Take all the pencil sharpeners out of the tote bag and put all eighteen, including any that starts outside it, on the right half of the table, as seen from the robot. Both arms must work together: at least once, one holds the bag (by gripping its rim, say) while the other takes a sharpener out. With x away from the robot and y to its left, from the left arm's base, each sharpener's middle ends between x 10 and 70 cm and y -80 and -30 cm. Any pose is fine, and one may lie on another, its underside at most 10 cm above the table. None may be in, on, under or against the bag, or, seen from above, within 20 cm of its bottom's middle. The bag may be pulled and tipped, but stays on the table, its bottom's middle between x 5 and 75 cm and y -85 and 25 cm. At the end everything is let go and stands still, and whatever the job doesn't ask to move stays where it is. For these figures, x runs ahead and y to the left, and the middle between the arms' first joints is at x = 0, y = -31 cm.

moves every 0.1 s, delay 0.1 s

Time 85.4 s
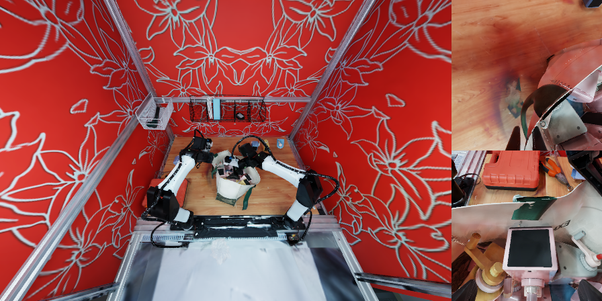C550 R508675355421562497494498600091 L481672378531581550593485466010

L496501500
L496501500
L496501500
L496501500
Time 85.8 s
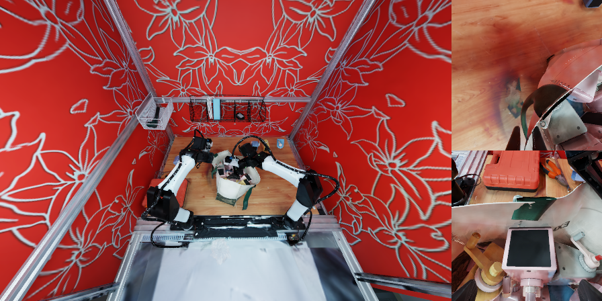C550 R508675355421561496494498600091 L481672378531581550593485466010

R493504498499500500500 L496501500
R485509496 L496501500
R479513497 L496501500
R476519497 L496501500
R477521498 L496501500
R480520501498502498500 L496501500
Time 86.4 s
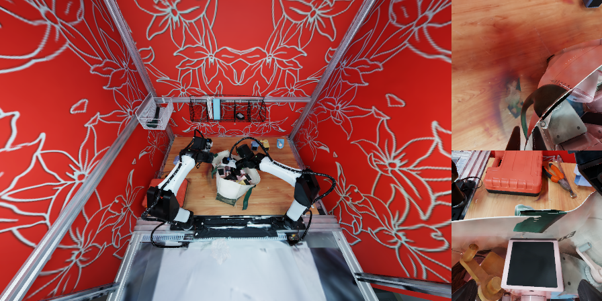C550 R503677354420560495492498600091 L481672378531581550593485466010

R486514503499502498500 L496501500
R491509503500503498500 L496501500
R494506503500503498500 L496501500
R494506503500503498500 L497501500
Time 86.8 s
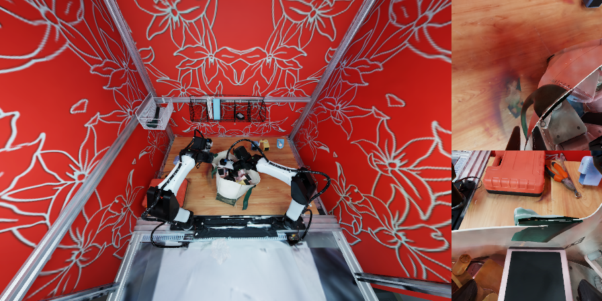C550 R501680354420559494491499600091 L481672378531581550593485466010

R496507503500502498500 L497501500
R496507502500502498500 L496501500
R497506502 L496501500
R498506502 L497501500
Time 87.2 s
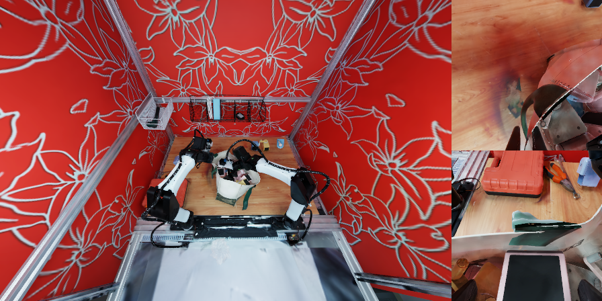C550 R500680354420559494492499600091 L481672378531581550593485466010

R499505502 L497501500
R500505502 L497501500
R500504501 L497501500
R501504501 L497501500
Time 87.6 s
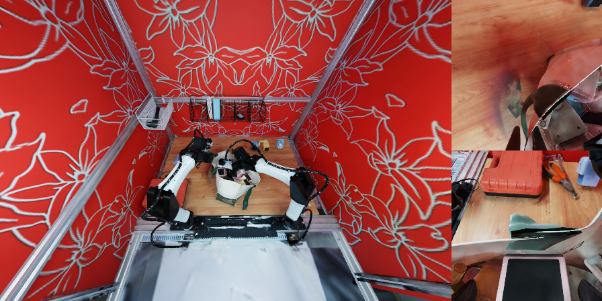C550 R499680354420559495493499600091 L481672378531581550593485466010

R502503501 L497501500
R502503501 L497501500
R502503500500500498460 L497501500
R502503500500500498460 L497501500
R502503501500501499460 L497501500
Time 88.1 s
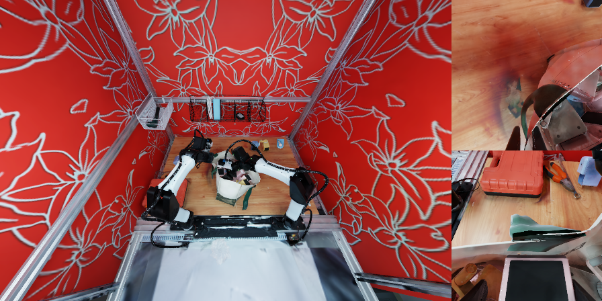C550 R499680354420560495493499600072 L481672378531581550593485466010

R503503497498499499460 L497501500
R503502497498499499460 L497501500
R503502497498500499460 L497501500
R509493496492503499490 L497501500
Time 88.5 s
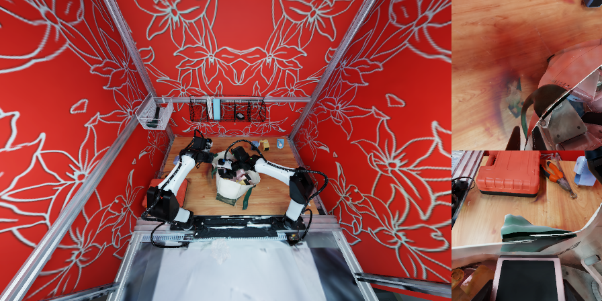C550 R498680355420560497494497600057 L481672378531581550593485466010

R515483494486506499490 L497501500
R521472491480509498490 L497501500
R526461489475512498490 L497501500
R534450485470515498490 L497501500
R540441480467517498490 L497501500
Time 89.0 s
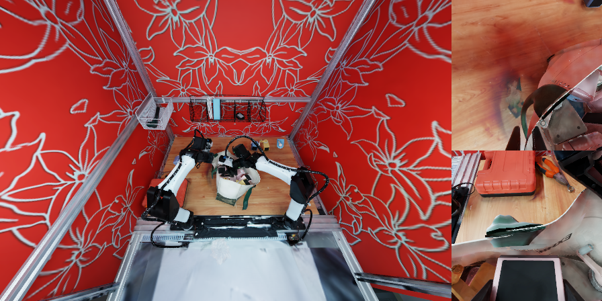C550 R502677356422562496502509600057 L481672378531581550593485466010

R547433476470521497490 L497501500
R552432474474523495490 L497501500
R553430472485524494490 L497501500
R554429473495525493490 L497501500
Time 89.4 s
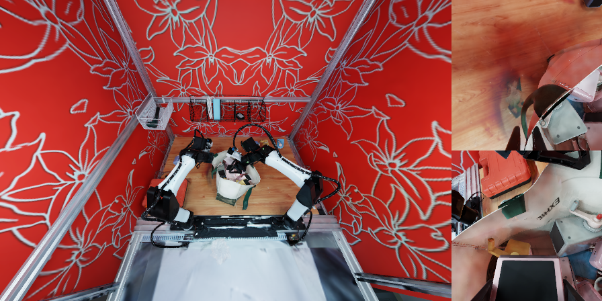C550 R516665352428569495526533590057 L481672378531581550593486466010

R558436472504525491490 L497501500
R561444472510524488490 L497501500
R562454472514522486490 L497501500
R561460471517520484490 L497501500
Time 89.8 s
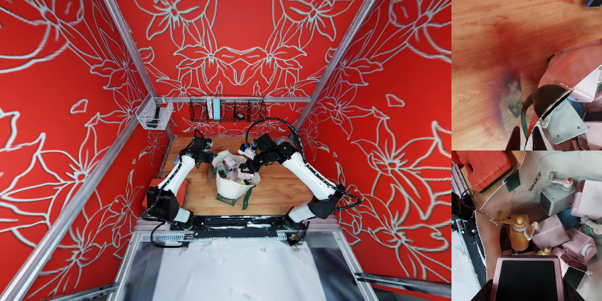C550 R531651345438578509548529583057 L481672378531581550593486467010

R555467474517517486490 L497501500
R550470479517514489490 L497501500
R533475489514511495490 L497501500
R518478497510508501490 L497501500
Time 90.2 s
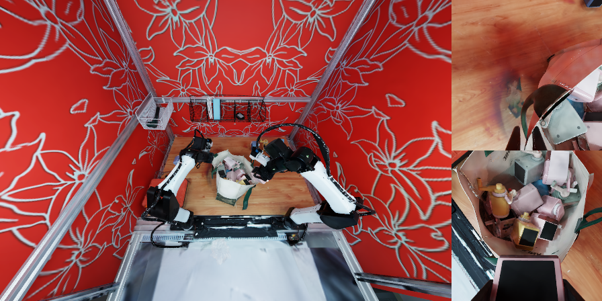C550 R549644334461588528563504577057 L481672378531581550593486467010

R506480502508505505490 L497501500
R500480504507504508490 L497501500
R497479503507503509490 L497501500
R496479503507502510490 L497501500
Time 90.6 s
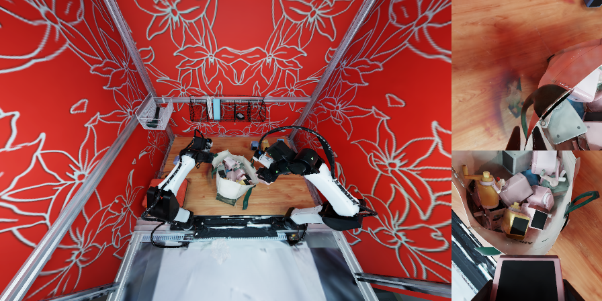C550 R553644333467589531566499575057 L481672378531581550593486467010

R496479502507501509490 L497501500
R496482502506501508490 L497501500
R496488502504500506490 L497501500
R496496502502500503490 L497501500
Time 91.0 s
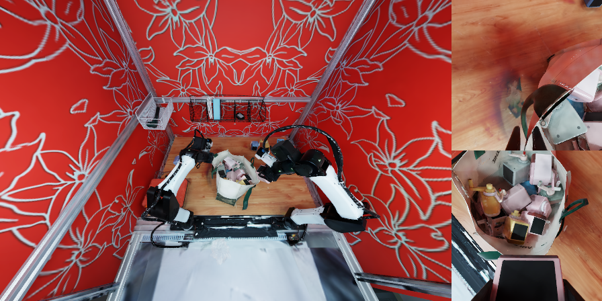C550 R553640333462585536567499574057 L481672378531581550593486467010

R497501501 L497501500
R498503501 L497501500
R499504500 L497501500
R499504499 L497501500
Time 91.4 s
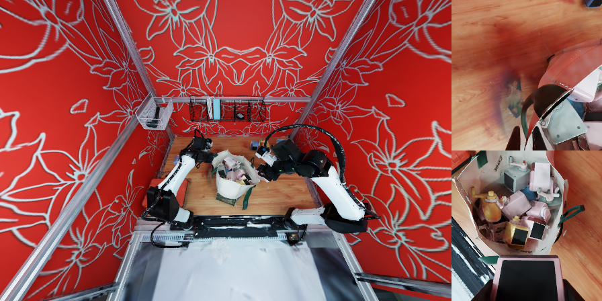C550 R552638334459583538568499574057 L481672378531581550593486467010

R500505499 L497501500
R500504499 L497501500
R500503500 L497501500
L497501500
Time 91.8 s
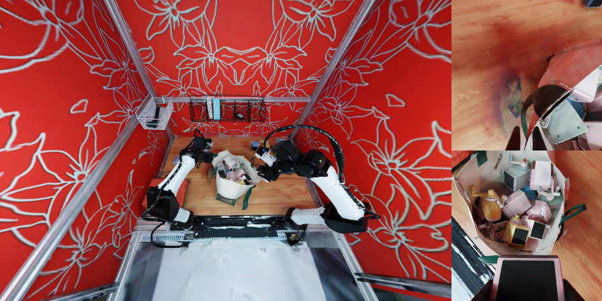C550 R552639333460583538568499574057 L481672378531581550593486467010

L497501500
R500501513500502500490 L497501500
R499501526500504500490 L497501500
R498500547501508501490 L497501500
R496498562503510502490 L497501500
R494494572505510504490 L497501500
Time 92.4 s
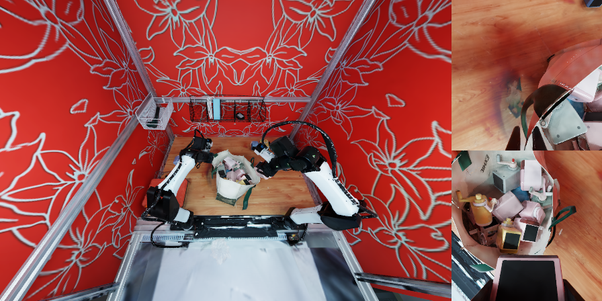C550 R553641342464585539573500568057 L481672378531581550593486467010

R493491577507510505490 L497501500
R493490579507510505490 L497501500
R493491580508511505490 L497501500
R494497579508511505490 L497501500
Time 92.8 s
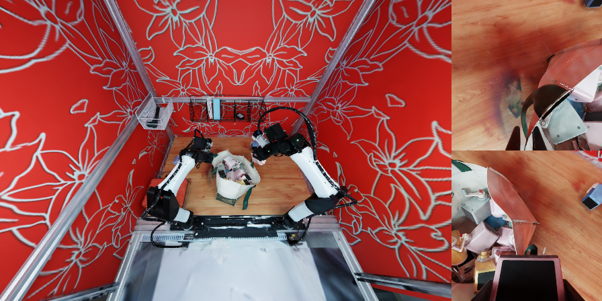C550 R551642366468583546582499557057 L481672378531581550593486467010

R496504577509511505490 L497501500
R498517574510511506490 L497501500
R499527571512511506490 L497501500
R499539565515509507490 L497501500
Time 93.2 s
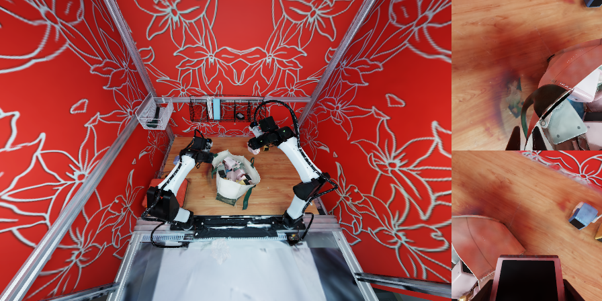C550 R549648388470579553587500549057 L481672378531581550593486467010

R498548561517508508490 L497501500
R498551559519507509490 L497501500
R497542559523506510490 L497501500
R495530564525506510490 L497501500
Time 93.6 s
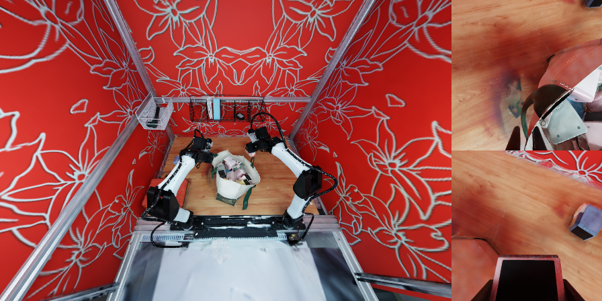C550 R549669399472577558590500544057 L481672378531581550593486467010

R494527567524505510490 L497501500
R493521566520505508490 L497501500
R494515562517505507490 L497501500
R493506560513504505490 L497501500
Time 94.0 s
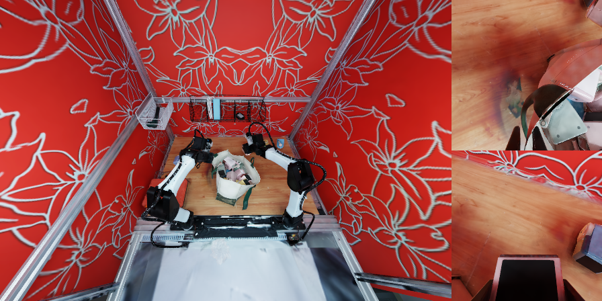C550 R546686414470565570592500540057 L481672378531581550593486467010

R492496562512504505490 L497501500
R493489560511504504490 L497501500
R495491553509504504490 L497501500
R500500538506503502490 L497501500
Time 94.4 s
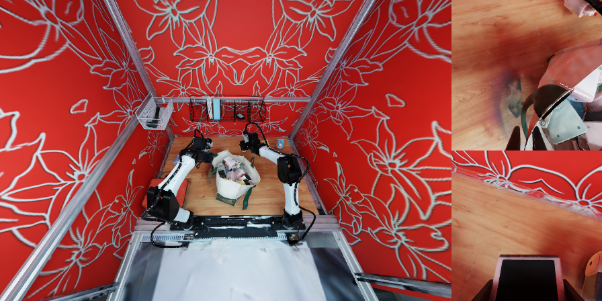C550 R542694429469560574592500538057 L481672378531581550593486467010

R503508527504503501490 L497501500
R506513519503503501490 L497501500
R506512517503502501490 L497501500
R506509518504502501490 L497501500
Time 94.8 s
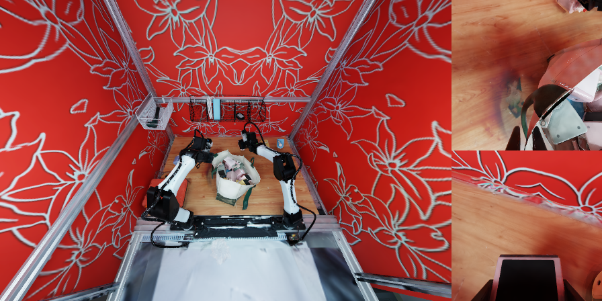C550 R541699436470559575593500538057 L481672378531581550593486467010

R506508518505502502490 L497501500
R505502516505502502522 L497501500
R504497514505502502522 L497501500
R505497512504502501519 L497501500
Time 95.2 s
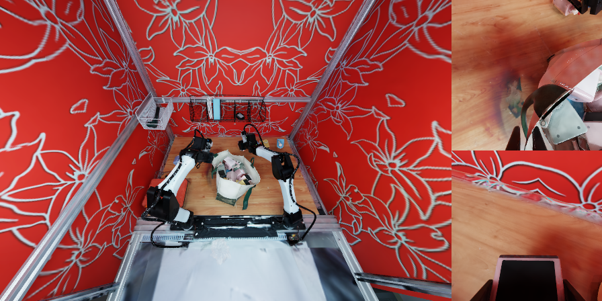C550 R541702438470558576593500537068 L481672378531581550593486467010

R505500510 L497501500
R506503508 L497501500
R506504508 L497501500
R508493500 L497501500
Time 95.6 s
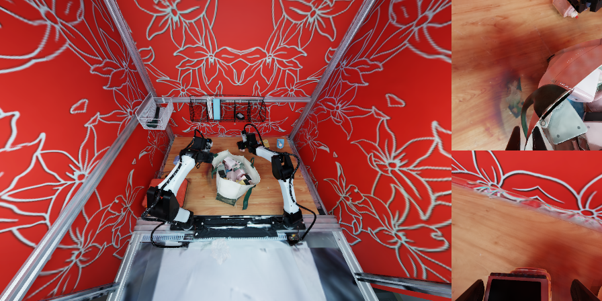C550 R540701440469555578593500537078 L481672378531581550593486467010

R510483492 L497501500
R513473475 L497501500
R515463459499500499500 L497501500
R515450443499499499500 L497501500
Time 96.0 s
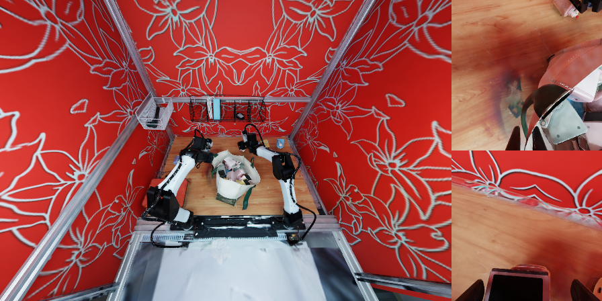C550 R542701437470556577593500536078 L481672378531581550593486467010

R512440437499497500500 L497501500
R506436436495496497500 L497501500
R502439436489495495500 L497501500
R494445436482493492500 L497501500
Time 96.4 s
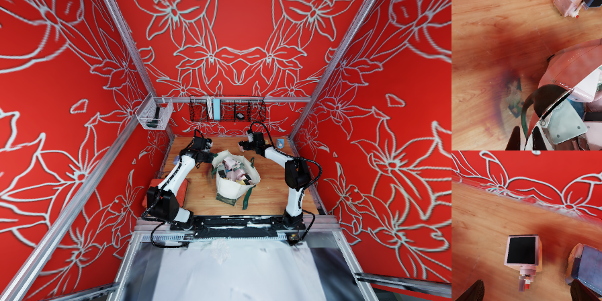C550 R548682421470556577593500537078 L481672378531581550593486467010

R492448435477492489500 L497501500
R492451430474491487500 L497501500
R496458422473490486500 L497501500
R497475411472488485500 L497501500
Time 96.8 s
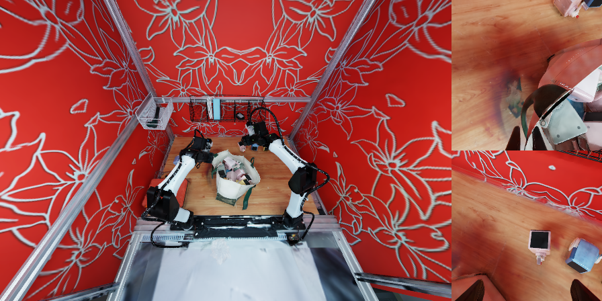C550 R543660411468565569591499542078 L481672378531581551593486467010

R497493405471486483500 L497501500
R496510401473484483500 L497501500
R495514400477482484500 L497501500
R496513399482481486500 L497501500
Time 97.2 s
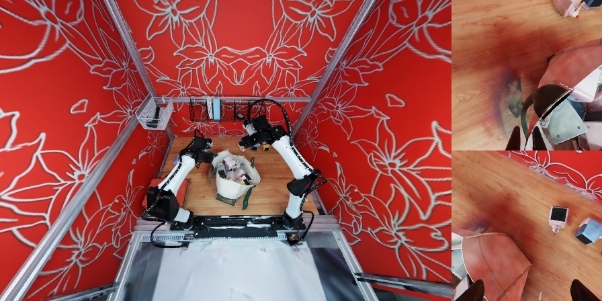C550 R538646387468579552584499554078 L481672378531581551593486467010

R497503399487480490500 L497501500
R498494402491480492500 L497501500
R498493407492480494500 L497501500
R500497421493483494500 L497501500
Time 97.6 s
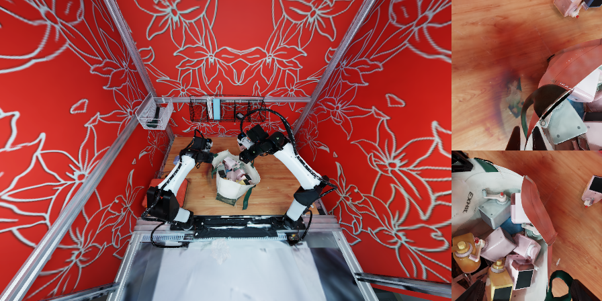C550 R534647363467586538574498568078 L481672378531581551593486467010

R503503432492486493500 L497501500
R507505454493492494500 L497501500
R510506471494496494500 L497501500
R513505482495499495500 L497501500
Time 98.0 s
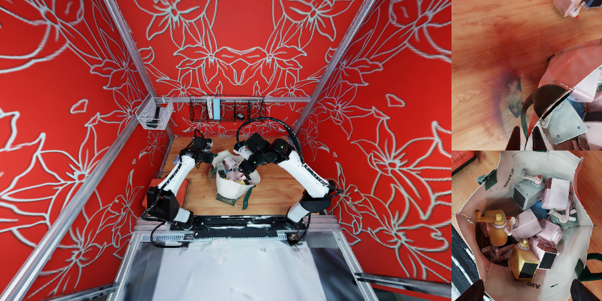C550 R531644344464588530561498579078 L481672378531581551593486467010

R513504485496499496500 L497501500
R511503486496499497500 L497501500
R511503486497499497500 L497501500
R510502488497499498500 L497501500
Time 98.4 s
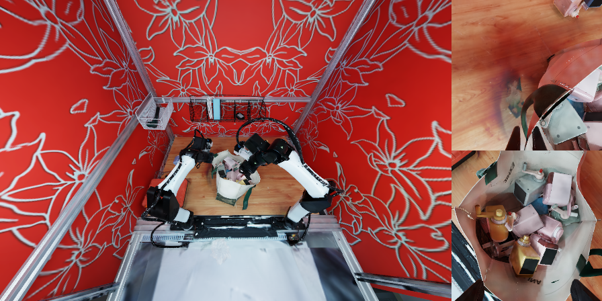C550 R532645343466590528561499579078 L481672378531581551593486467010

R507501490 L497501500
R503500494 L497501500
R500501497 L497501500
R498502499 L497501500
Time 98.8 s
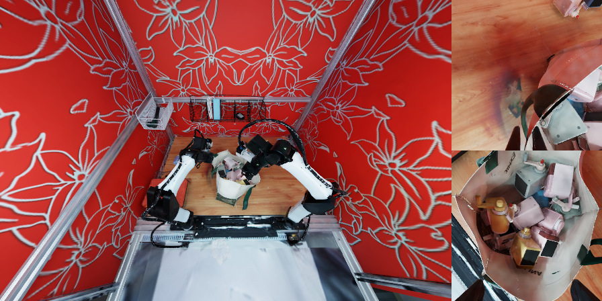C550 R534645340467591527561499579078 L481672378531581551593486467010

R498501500 L497501500
R498501501 L497501500
R498501501 L497501500
L497501500
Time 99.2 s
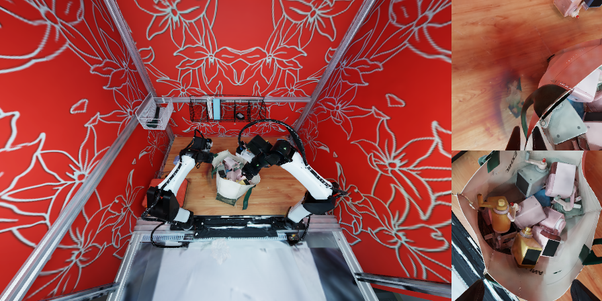C550 R534645340467591526560499580078 L481672378531581551593486467010

L497501500
L497501500
L497501500
L497501500
L497501500
L497501500
L497501500
L497501500
L497501500
L497501500
R502512502495502499495 L497501500
R504523503490503498495 L497501500
R508540504481506496500 L497501500
R511550506475509495500 L497501500
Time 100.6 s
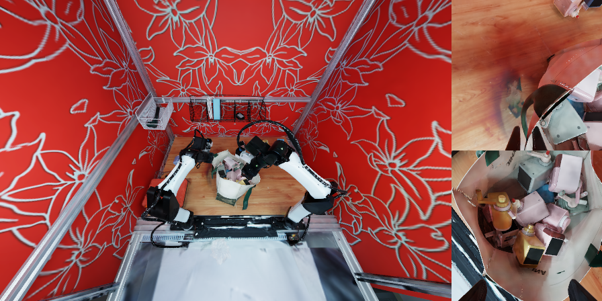C550 R534648339468592522560502580073 L481672378531581551593486467010

R511557504471511495500 L497501500
R509559500469511495500 L497501500
R505550496474508497500 L497501500
R501542495480505498500 L497501500
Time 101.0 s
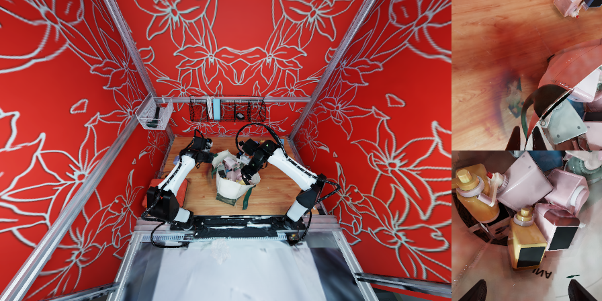C550 R539668342478598496571519568073 L481672378531581551593486467010

R499523495488502500500 L497501500
R499508496494501502500 L497501500
R500499498497501502500 L497501500
R503497497 L497501500
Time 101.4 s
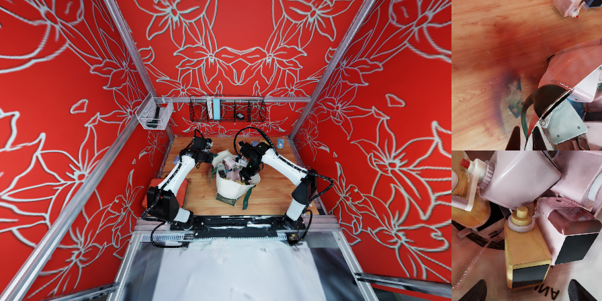C550 R538677342479597485573526564073 L481672378531581551593486467010

R504497497 L497501500
R505497497 L497501500
R505498497 L497501500
R503498496 L497501500
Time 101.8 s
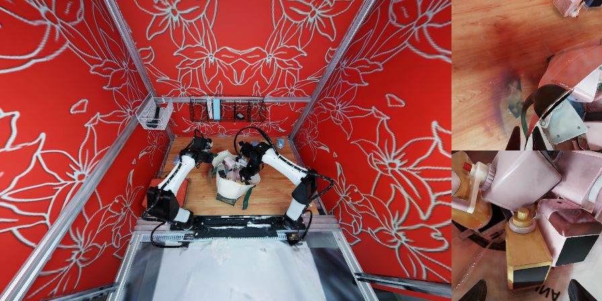C550 R538677342478596484573527563073 L481672378531581551593486467010

R502498497 L497501500
R502498497 L497501500
R501498498 L497501500
R501498499 L497501500
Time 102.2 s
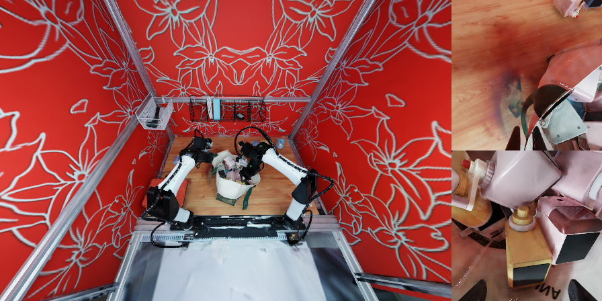C550 R538677341478596483573527562073 L481672378531581551593486467010

L497501500
L497501500
L497501500
L497501500
L497501500
L497501500
L497501500
R500507494499500499500 L497501500
R501516487497499497500 L497501500
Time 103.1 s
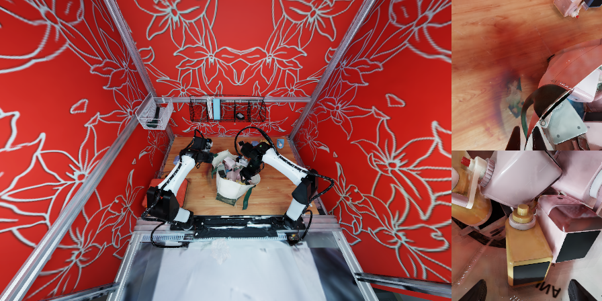C550 R538676341479596483573527562073 L481672378531581551593486467010

R500525485494499494500 L497501500
R497529487492499493500 L497501500
R494529492492499492500 L497501500
R495533493491500491500 L497501500
